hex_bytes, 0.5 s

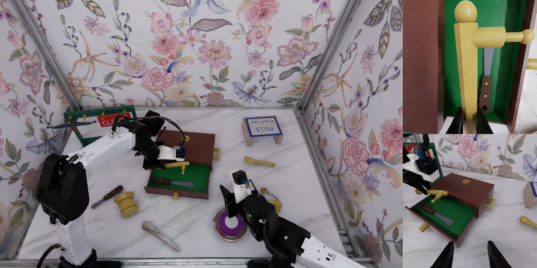R 87 693 363, -41 32 85, 90 2 43, 40. L -143 760 484, 28 96 9, -2 10 -99, 15. Camera 865, 0 77 64, 100 0 0

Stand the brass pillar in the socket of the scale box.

90B616A749E89668EAA227BA7DB68384DABB779FFF
